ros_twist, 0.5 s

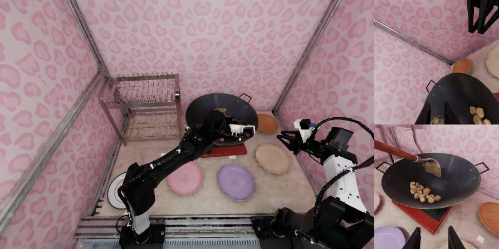R 319 -347 290, 75 59 -28, 62 -79 -2, 30. L 347 -155 358, 48 -86 -17, -55 -14 -82, 18. Camera -96 80 871, 66 0 -75, -3 -100 -3

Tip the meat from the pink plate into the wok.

right_twist: {linear: {x: 0.000, y: 0.000, z: 0.000}, angular: {x: 0.00, y: 0.00, z: 0.00}}
right_gripper: {position: 0.031}
left_twist: {linear: {x: 0.000, y: 0.001, z: -0.002}, angular: {x: 0.01, y: 0.00, z: 0.00}}
left_gripper: {position: 0.000}
